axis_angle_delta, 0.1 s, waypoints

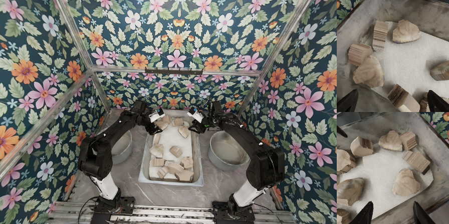R 389 -101 220, 33 63 -71, 88 -48 -2, 52. L 401 113 196, 34 -61 -72, -90 -43 -5, 91. Camera -118 34 865, 69 2 -72, 4 -100 1

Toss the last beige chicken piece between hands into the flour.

right position: 0.0 0.0 0.0; rotation: 0.38 0.85 0.37 0.3; gripper: 5.3
left position: -1.0 1.0 1.9; rotation: -0.67 0.66 0.34 3.0; gripper: 9.2
